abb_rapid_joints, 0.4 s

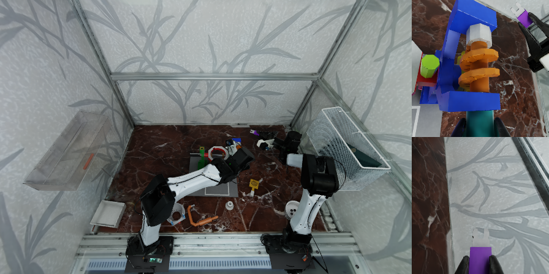R joints -9 116 63 49 -58 -72, 507 -239 177, 66 75 -5, 31 -21 93, 19. L joints -58 109 91 -24 -23 -60, 328 -111 193, 68 -38 -62, -2 -86 50, 23. Camera -111 61 894, 64 -1 -77, -1 -100 0
T_ROB_R: MoveAbsJ [-9.0,116.4,63.2,48.5,-58.4,-72.4], vmax, fine, tool0;
T_ROB_R: g_MoveTo 19.2;
T_ROB_L: MoveAbsJ [-58.3,109.0,90.6,-23.6,-22.6,-59.9], vmax, fine, tool0;
T_ROB_L: g_MoveTo 23.2;

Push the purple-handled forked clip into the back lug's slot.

T_ROB_R: MoveAbsJ [-9.3,112.0,56.7,55.1,-72.3,-87.2], vmax, fine, tool0;
T_ROB_R: g_MoveTo 0.0;
T_ROB_L: MoveAbsJ [-58.1,109.7,90.6,-22.6,-23.4,-58.6], vmax, fine, tool0;
T_ROB_L: g_MoveTo 0.0;
